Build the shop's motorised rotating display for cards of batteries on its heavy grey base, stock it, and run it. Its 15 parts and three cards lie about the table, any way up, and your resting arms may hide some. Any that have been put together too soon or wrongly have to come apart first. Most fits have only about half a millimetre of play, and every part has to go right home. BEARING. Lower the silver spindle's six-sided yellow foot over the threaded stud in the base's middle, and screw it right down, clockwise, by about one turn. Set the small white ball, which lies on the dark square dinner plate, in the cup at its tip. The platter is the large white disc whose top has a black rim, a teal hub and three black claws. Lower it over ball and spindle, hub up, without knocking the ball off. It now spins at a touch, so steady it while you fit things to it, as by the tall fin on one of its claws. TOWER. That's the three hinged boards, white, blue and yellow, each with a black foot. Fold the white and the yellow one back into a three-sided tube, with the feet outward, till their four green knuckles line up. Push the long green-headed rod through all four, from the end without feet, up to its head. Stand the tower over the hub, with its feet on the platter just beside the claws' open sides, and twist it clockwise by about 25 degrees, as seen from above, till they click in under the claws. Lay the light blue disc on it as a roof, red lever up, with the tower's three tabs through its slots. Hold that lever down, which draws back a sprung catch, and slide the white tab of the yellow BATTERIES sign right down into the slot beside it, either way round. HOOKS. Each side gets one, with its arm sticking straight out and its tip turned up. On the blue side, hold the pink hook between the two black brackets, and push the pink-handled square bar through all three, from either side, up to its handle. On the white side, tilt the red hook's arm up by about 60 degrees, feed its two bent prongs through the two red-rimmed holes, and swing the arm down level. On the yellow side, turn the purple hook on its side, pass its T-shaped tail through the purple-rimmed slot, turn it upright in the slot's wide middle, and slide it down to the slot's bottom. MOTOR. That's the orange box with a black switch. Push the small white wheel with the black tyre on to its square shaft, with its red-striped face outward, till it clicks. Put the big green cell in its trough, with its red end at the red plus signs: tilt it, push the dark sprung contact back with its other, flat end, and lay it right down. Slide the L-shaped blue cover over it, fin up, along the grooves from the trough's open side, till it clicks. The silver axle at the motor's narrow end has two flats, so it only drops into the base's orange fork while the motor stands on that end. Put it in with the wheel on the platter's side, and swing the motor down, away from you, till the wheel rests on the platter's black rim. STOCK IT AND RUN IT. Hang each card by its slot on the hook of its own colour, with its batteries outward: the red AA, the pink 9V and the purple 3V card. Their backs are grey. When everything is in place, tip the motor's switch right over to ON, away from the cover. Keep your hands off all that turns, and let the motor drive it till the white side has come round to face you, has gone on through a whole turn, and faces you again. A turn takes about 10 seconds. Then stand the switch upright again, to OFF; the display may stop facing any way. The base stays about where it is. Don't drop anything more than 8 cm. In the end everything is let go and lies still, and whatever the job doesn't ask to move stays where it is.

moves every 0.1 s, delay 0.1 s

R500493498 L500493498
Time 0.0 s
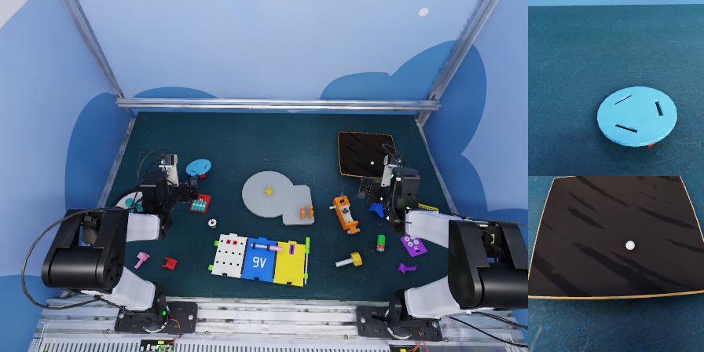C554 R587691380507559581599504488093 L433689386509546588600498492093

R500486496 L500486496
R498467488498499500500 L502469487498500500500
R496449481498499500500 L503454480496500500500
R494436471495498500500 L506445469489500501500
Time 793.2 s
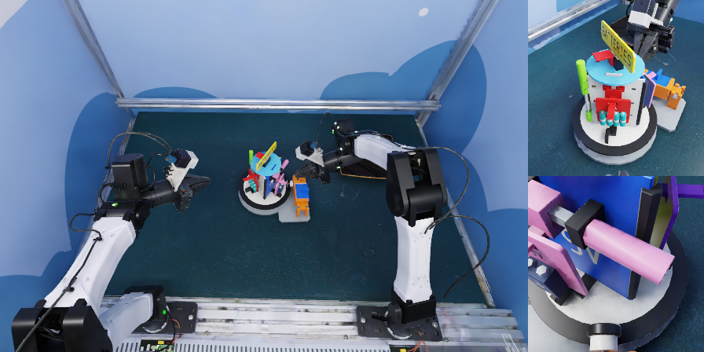C554 R522691387416554497497502600000 L463656360578537550554499416000

R502499498
R502496498
R502491498
R505486500
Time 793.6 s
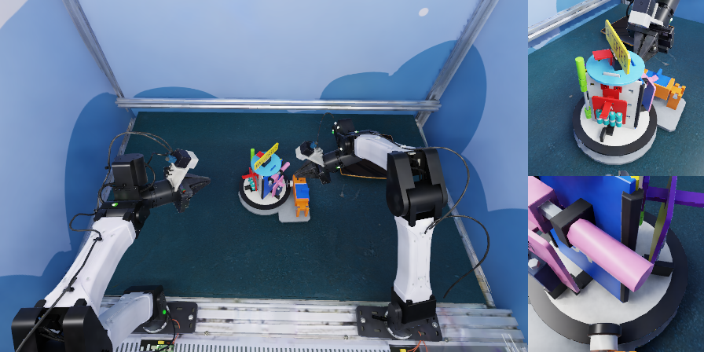C554 R522691387416554497497502600000 L463656360578537550554499416000

R508482504
R513477510
R515473515
R510475510500498504500
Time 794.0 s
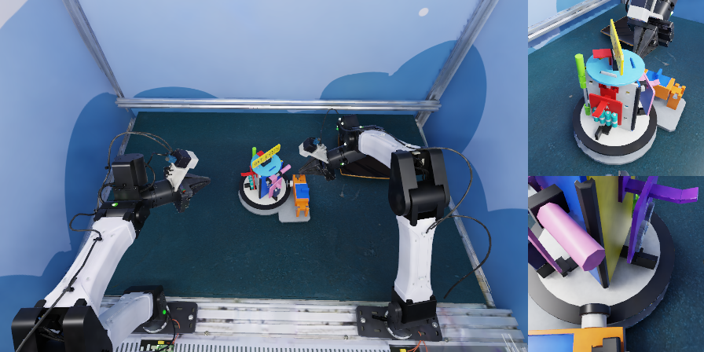C554 R527689390419558500500501600000 L463656360578537550554499416000

R503483501497497505500
R498488494495496505500
R496488495496496505500
R495485497497496506500
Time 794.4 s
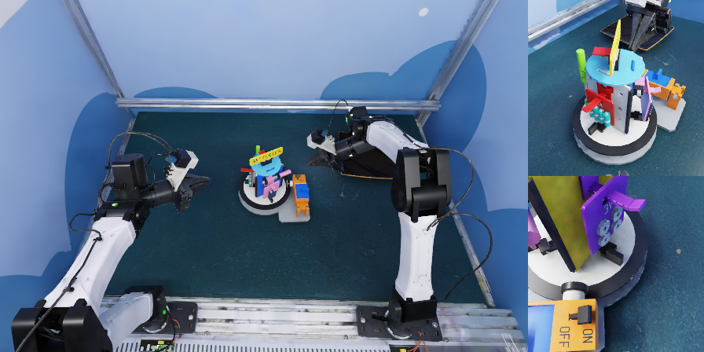C554 R532686394420560501501500600000 L463656360578537550554499416000

R494484497498496506500
R495484498498497506500
R494486497497497506500
R493488495497498507500
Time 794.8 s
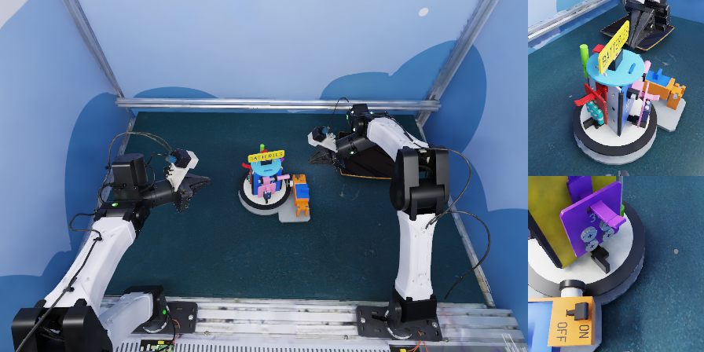C554 R533685395420560500500500600000 L463656360578537550554499416000

R492489494497498507500
R491489494497498507500
R491489493497498507500
R490489493497497507500
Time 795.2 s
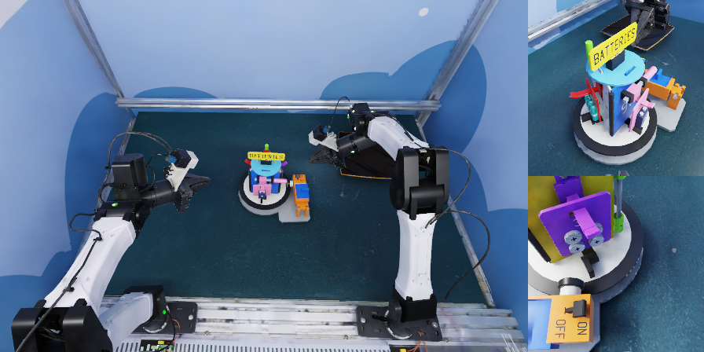C554 R534685396420560500500500600000 L463656360578537550554499416000

R491489494498498507500
R491490496499498506500
R493491498499499505500
R496493499500499504500
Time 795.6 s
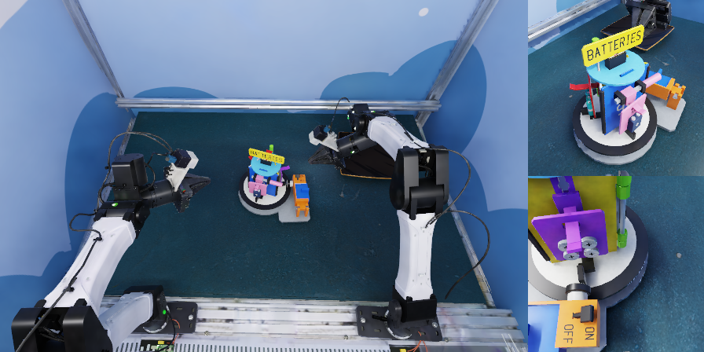C554 R533683394418558498499502600000 L463656360578537550554499416000

R497495500
R498498500
hold
hold
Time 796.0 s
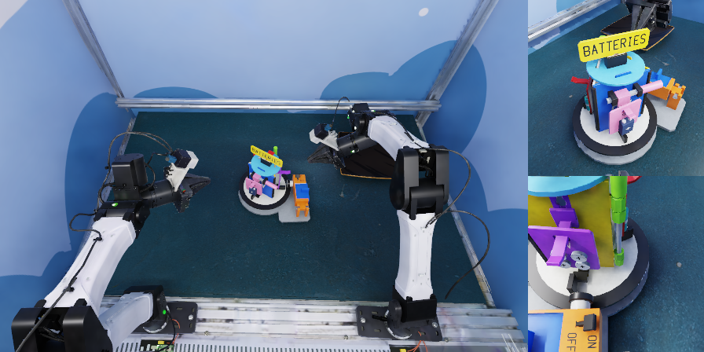C554 R532682394417555498499502600000 L463656360578537550554499416000

hold
hold
hold
hold
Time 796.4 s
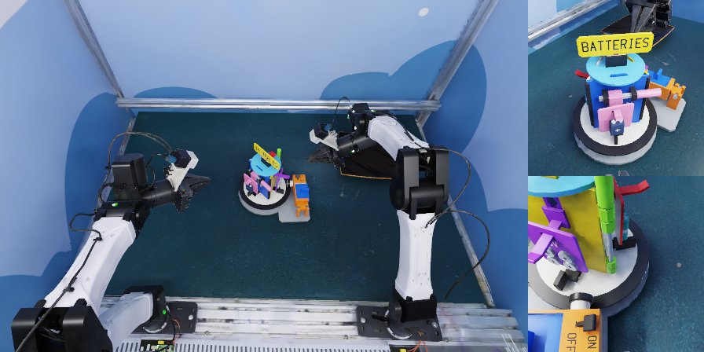C554 R532682394417555498499502600000 L463656360578537550554499416000

hold
hold
hold
hold
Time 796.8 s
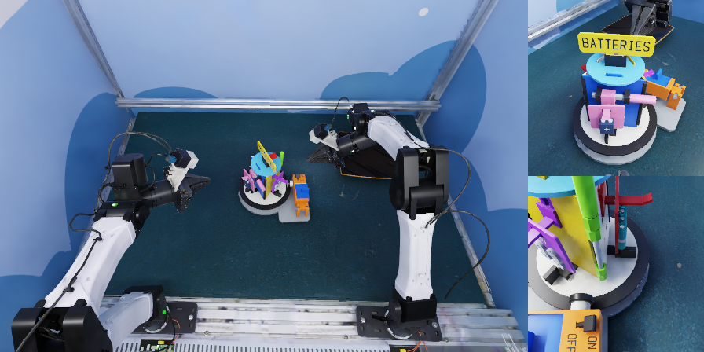C554 R532682394417555498499502600000 L463656360578537550554499416000

hold
hold
hold
hold
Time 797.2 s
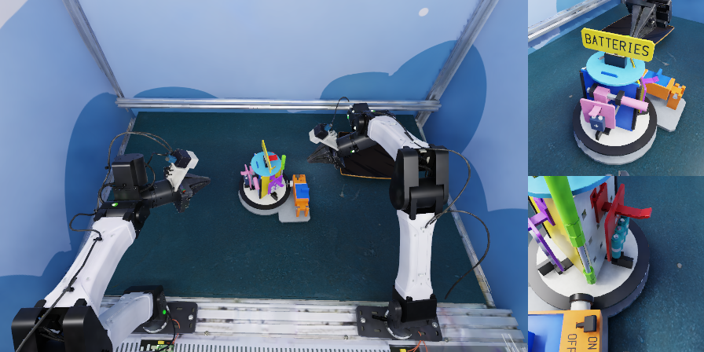C554 R532682394417555498499502600000 L463656360578537550554499416000

hold
hold
hold
hold
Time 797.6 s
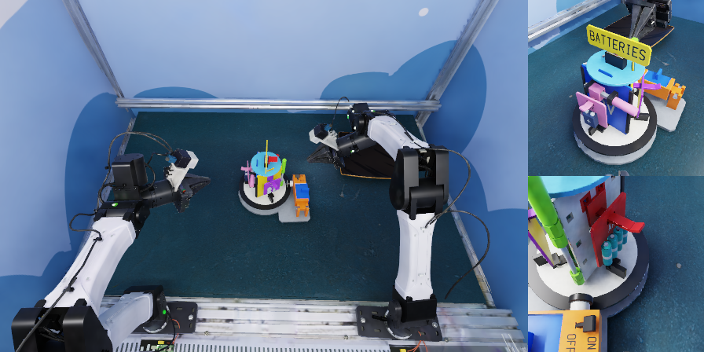C554 R532682394416555498499502600000 L463656360578537550554499416000

hold
hold
hold
hold
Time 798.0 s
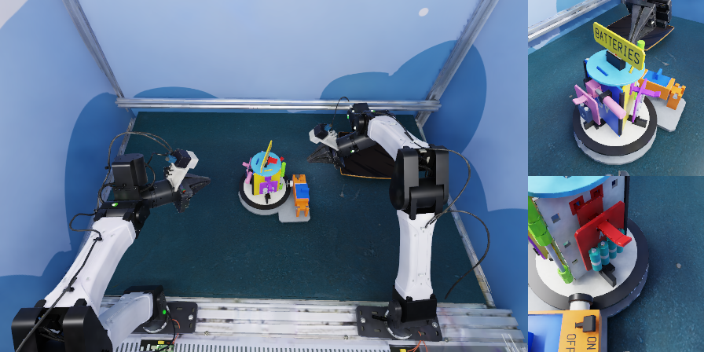C554 R532682394416555498499502600000 L463656360578537550554499416000

hold
hold
hold
hold
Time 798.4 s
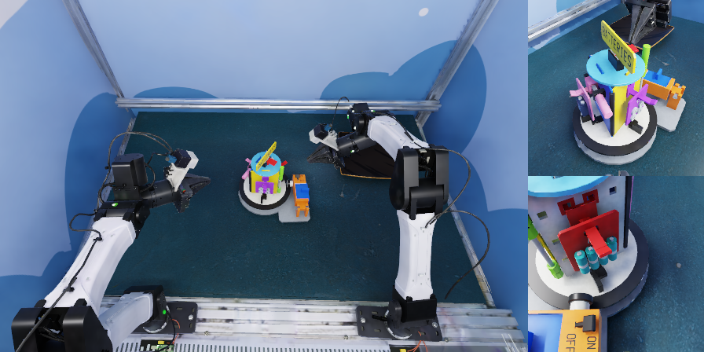C554 R532682394417555498499502600000 L463656360578537550554499416000

hold
hold
hold
hold
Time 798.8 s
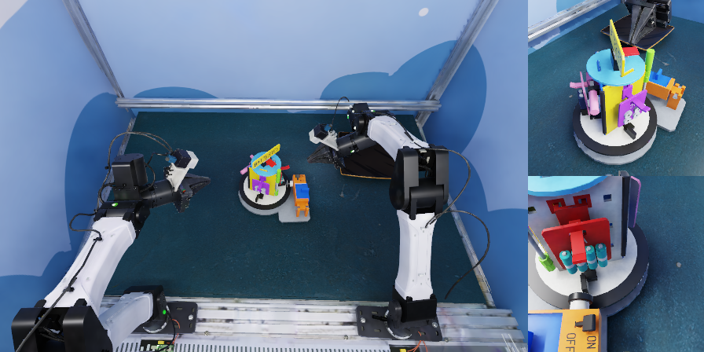C554 R532682394417555498499502600000 L463656360578537550554499416000

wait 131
R496502499
R492503498
R486507497500499500500
R481511496
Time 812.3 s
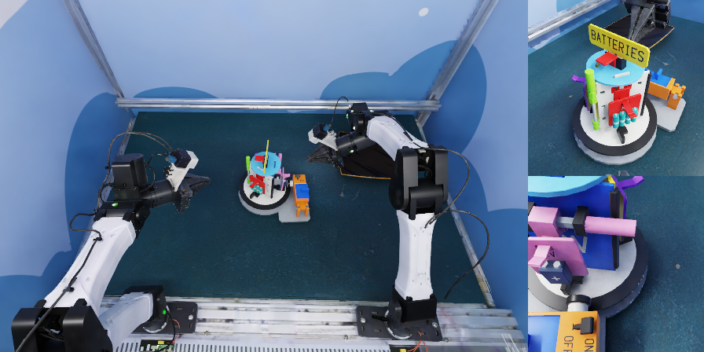C554 R531682394417555498498501600000 L463656360578537550554499416000

R480514496
R482516497
R487514499
R492512501
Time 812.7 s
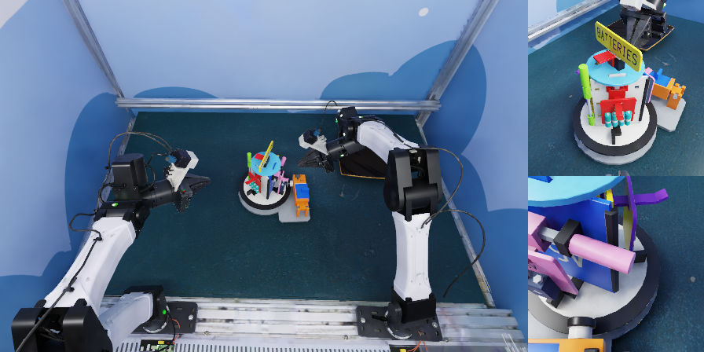C554 R524686393417555496496502600000 L463656360578537550554499416000

R495512502
R497513501
R498511500
R499512499
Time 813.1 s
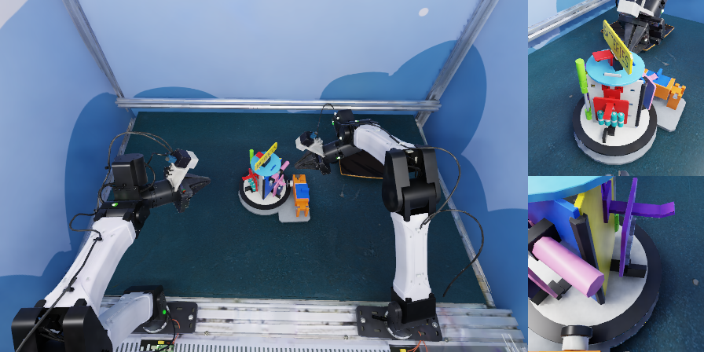C554 R523688393416555497497501600000 L463656360578537550554499416000

R499513498
R500515498
R500514498
R500513498
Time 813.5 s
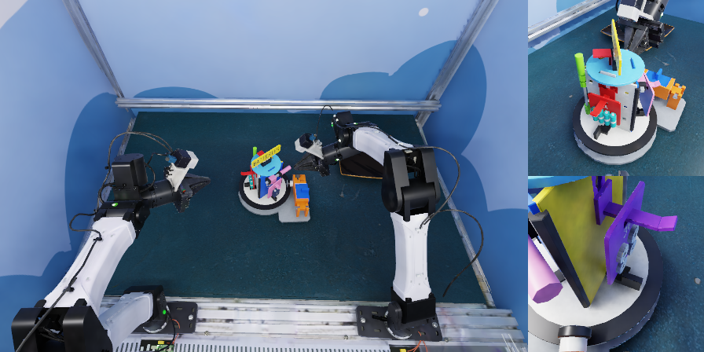C554 R522690393416554497497501600000 L463656360578537550554499416000

R500510498
R500509498
R500508498
R500508498
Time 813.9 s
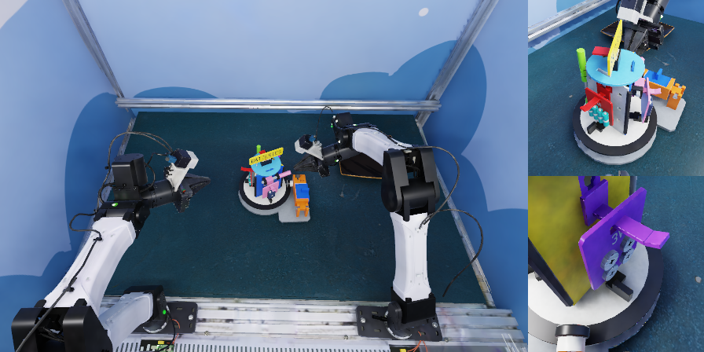C554 R522691393416554497497501600000 L463656360578537550554499416000

R500508497
R500507498
R500504499
hold
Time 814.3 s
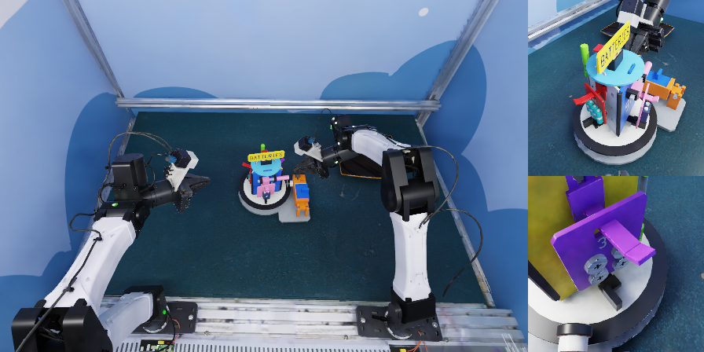C554 R522693392417555497498502600000 L463656360578537550554499416000

hold
hold
R501500499
R501500498
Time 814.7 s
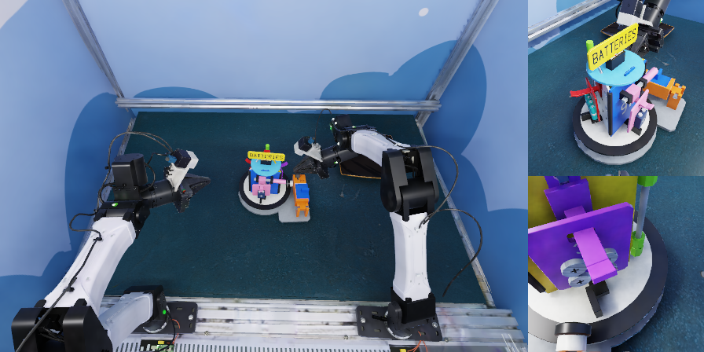C554 R522693392417555497498502600000 L463656360578537550554499416000

R501499496
R500497496
R500495495
R501492493
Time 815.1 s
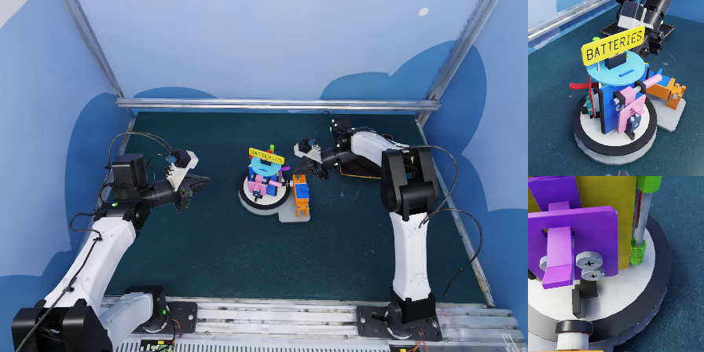C554 R522694392417555497498502600000 L463656360578537550554499416000

R501490490
R501488489
R501488487
R501488486497499499500
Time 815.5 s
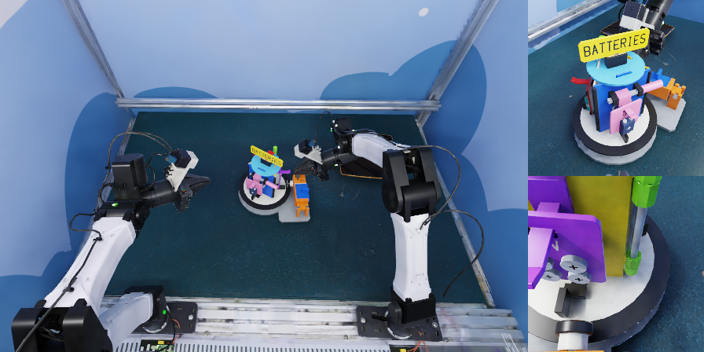C554 R522694392416555499498499600000 L463656360578537550554499416000

R501488486497499499500
R501489485497499499500
R501489483497499499500
R501490482497499499500
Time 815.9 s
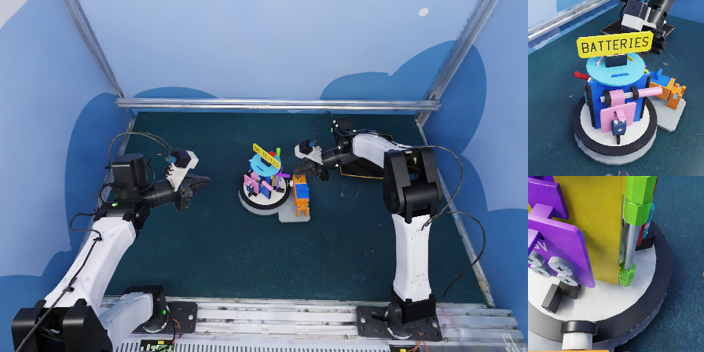C554 R522693391416555499498498600000 L463656360578537550554499416000

R501491483496499499500
R501492483495499499500
R500493485495499499500
R500493486495499499500
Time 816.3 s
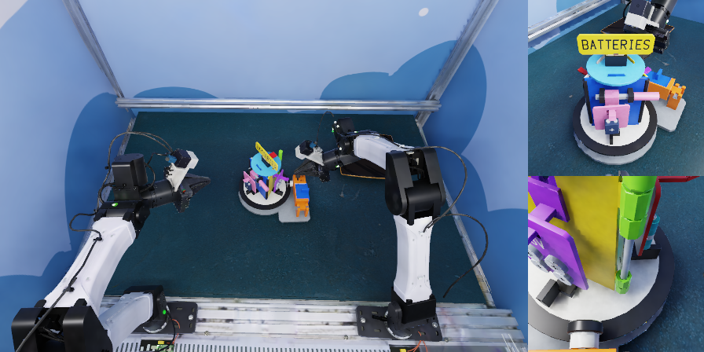C554 R523693390416555499498498600000 L463656360578537550554499416000

R500491488496499499500
R500491490
R500491493
R500492498
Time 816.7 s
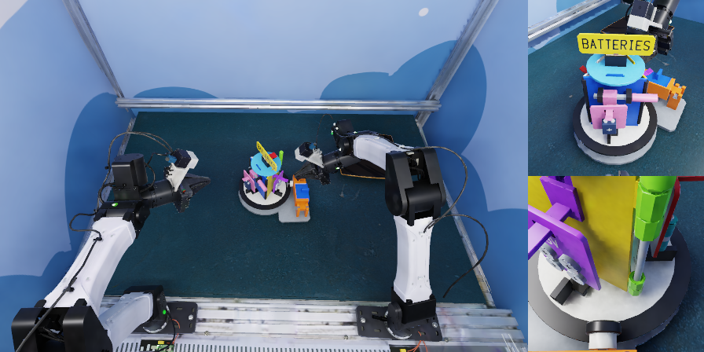C554 R523693387417556496497503600000 L463656360578537550554499416000

R500493498
R499495499
R499496500
R499497500
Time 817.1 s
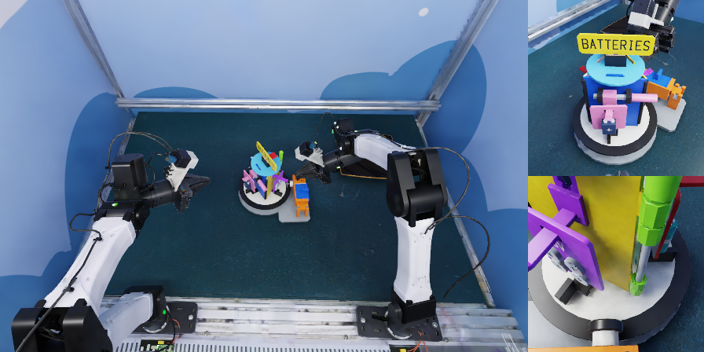C554 R523691386418557497498503600000 L463656360578537550554499416000

R499498500
R499498500
R499498500
R499498500
R499498500
R499498500
R499498500
R499498500
R499498500
R500497501
R501497503
R504494506500501501500
R507491509
R514486510
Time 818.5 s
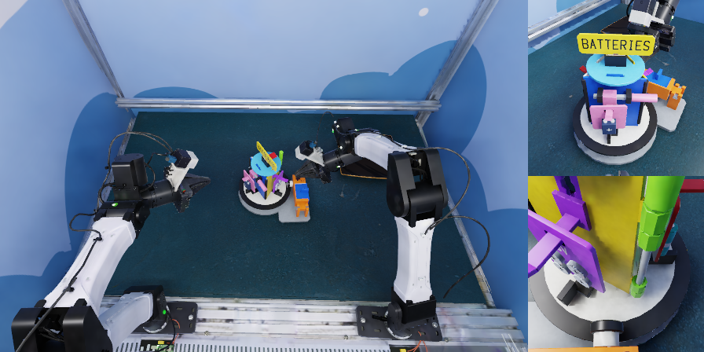C554 R523690386417556496497503600000 L463656360578537550554499416000

R520483511
R525483511
R528484511
R522488509
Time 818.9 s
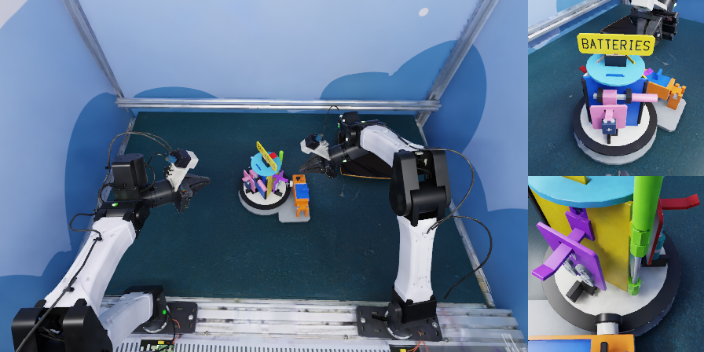C554 R527684387417555495497504600000 L463656360578537550554499416000

R517493507
R510497506
R508500507503501499500
R506501509504501499500
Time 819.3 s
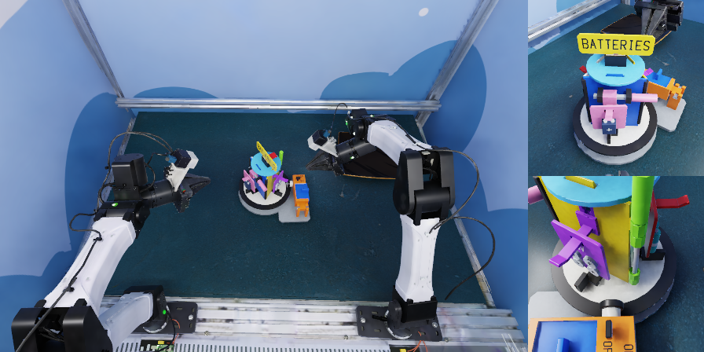C554 R530681387417555494496506600000 L463656360578537550554499416000

R506501510504501499500
R506501511504501499500
R506501511505502499500
R505502510504502499500
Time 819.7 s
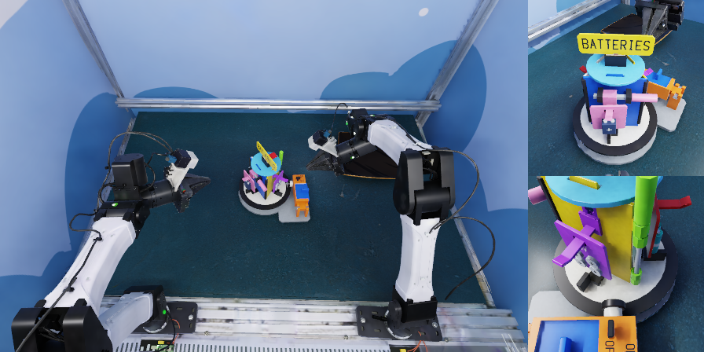C554 R531681387417555494496505600000 L463656360578537550554499416000

R504504508503501499500
R502504504
R501504503
R501504502
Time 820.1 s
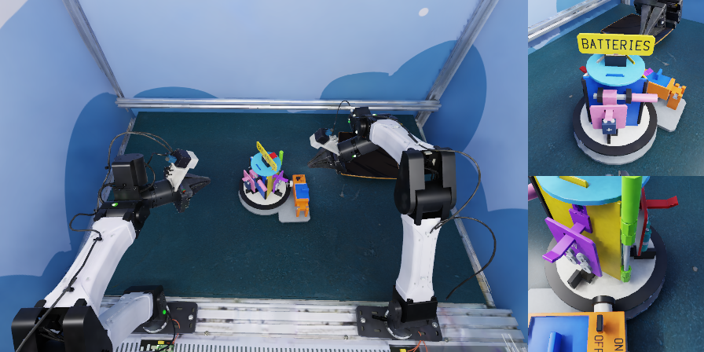C554 R532680388416555496497502600000 L463656360578537550554499416000

R501504501
R501504501
R501504501
R501503500
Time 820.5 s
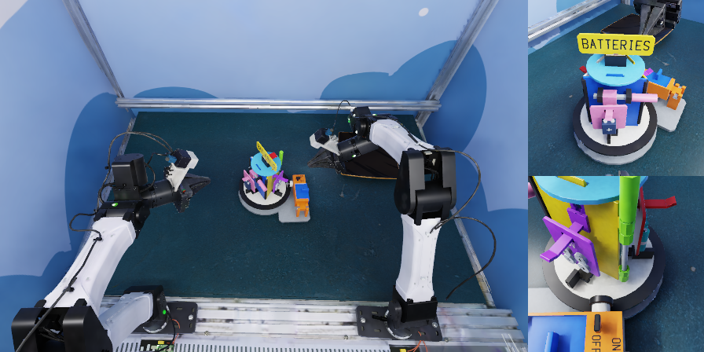C554 R532680389417555497497501600000 L463656360578537550554499416000

R501503500
R500503500
R500503500
R500503499
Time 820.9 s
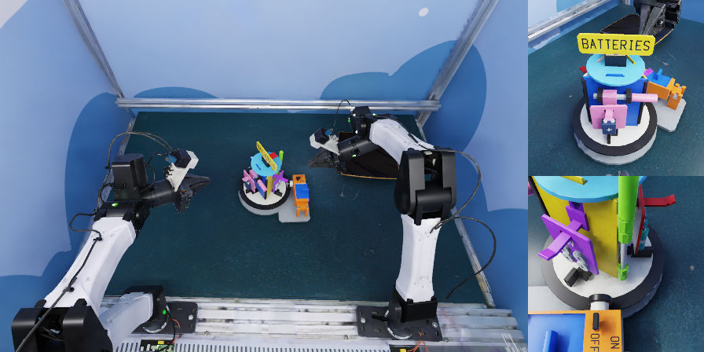C554 R532681389417556497497501600000 L463656360578537550554499416000

R500503499
R500503499
R500503499
R500502499
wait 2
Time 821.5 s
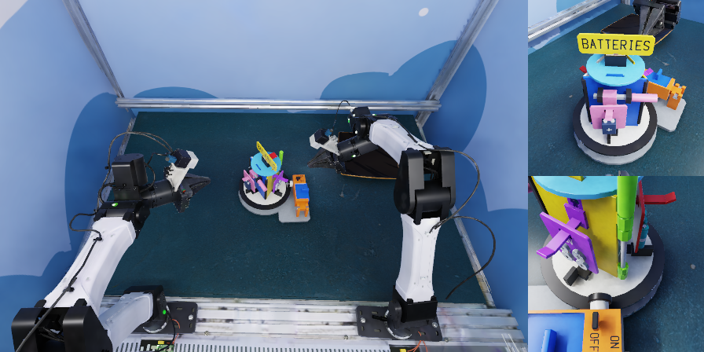C554 R532681389417556497497501600000 L463656360578537550554499416000

hold
R501498499499500500514 L499500501500500500509
R503496499499500500509 L499500501500500500509
R507491500499500500529 L499500501500500500530
R511486501500500500521 L499500501500500500524
R513483501500500500540 L499499501500500500540
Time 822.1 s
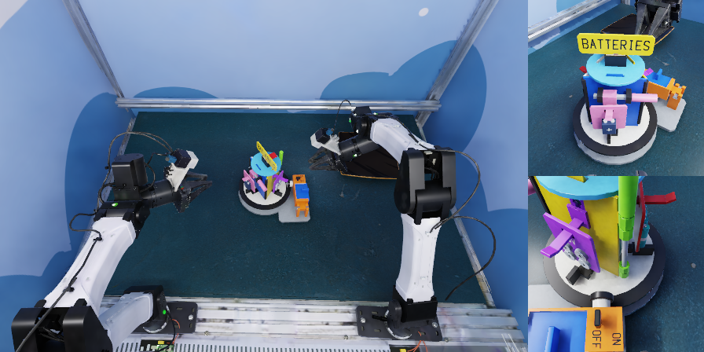C554 R533680389417556497497502600025 L463656360578537550554499416024

R513483499499500500530 L500500501500500500531
R510485497499500500517 L500499501500500500517
R508488496499499500526 L500499500500500500526
R506490496499499500524 L500499500500500500524
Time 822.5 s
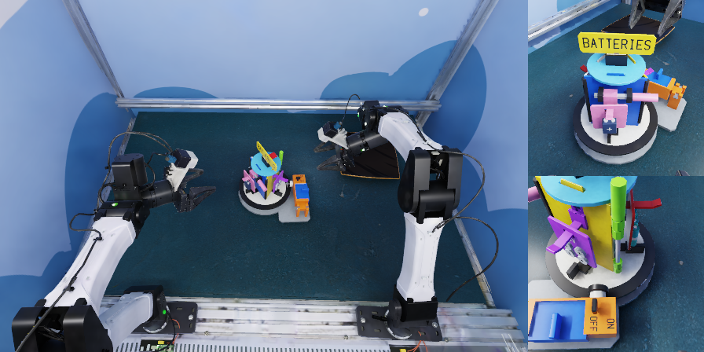C554 R537675390417556498498501600067 L463656360578537550555499416066

R506489497499499500512 L500499500501500500513
R506491498
R505493498
R504495498498500500509 L500499500500500500508
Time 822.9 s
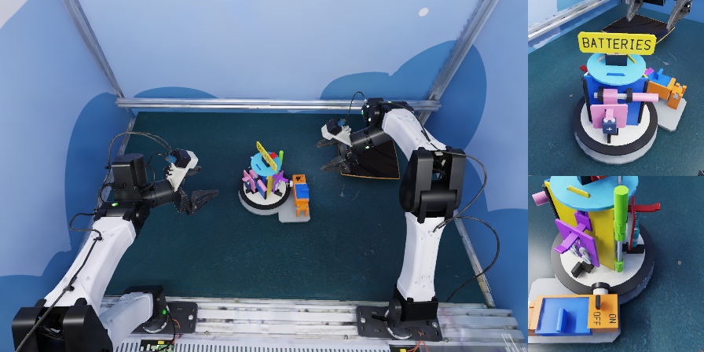C554 R539672390417556498498501600084 L463656360578537550555499416084

R503495497498500500509 L500499500500500500508
R502496498499500500505 L500499500500500500505
R502497498
R501498499
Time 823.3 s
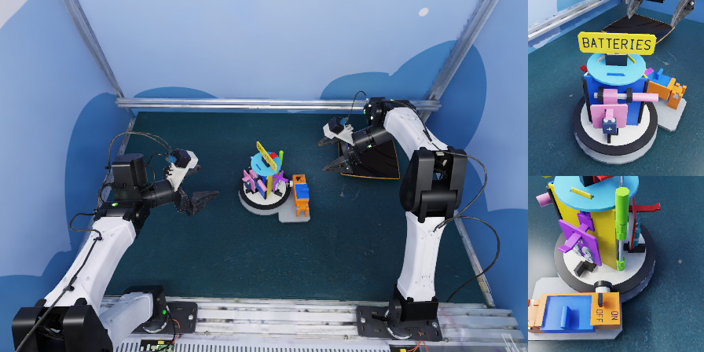C554 R540671390417556497498502600093 L463656360578537550555499416092

R501497499
R500497499
R500498499
R500498500
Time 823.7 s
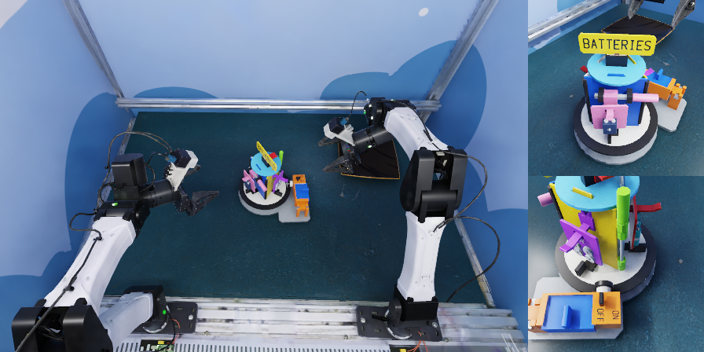C554 R540671389417556497498502600093 L463656360578537550555499416092

R500498500
hold
hold
hold
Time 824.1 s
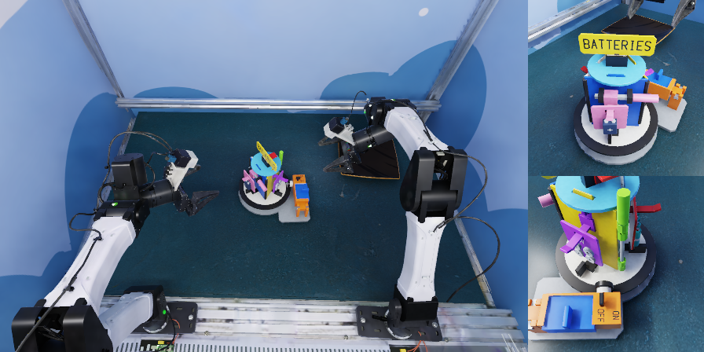C554 R540671389417556497498502600093 L463656360578537550555499416092

hold
hold
hold
hold
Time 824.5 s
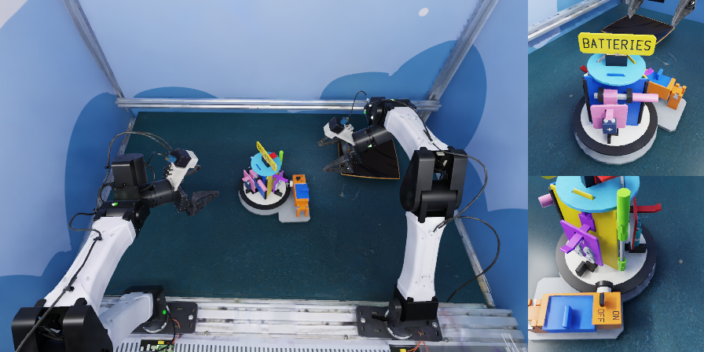C554 R540671389417556497498502600093 L463656360578537550555499416092

hold
hold
hold
hold
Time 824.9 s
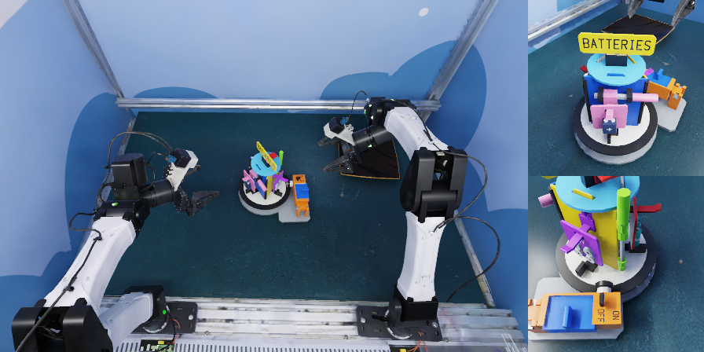C554 R540671389417556497497502600093 L463656360578537550555499416092

hold
hold
hold
hold
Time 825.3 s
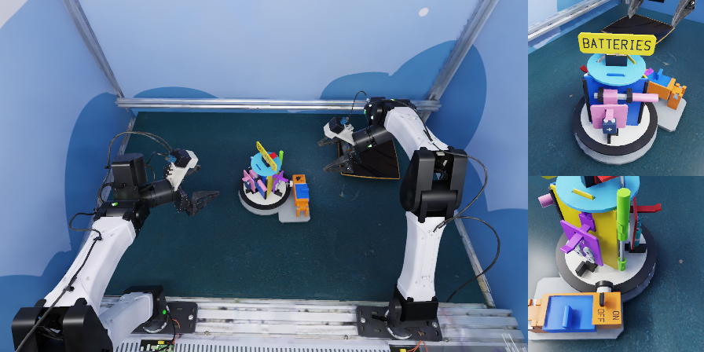C554 R540671389417556497498502600093 L463656360578537550555499416092

done
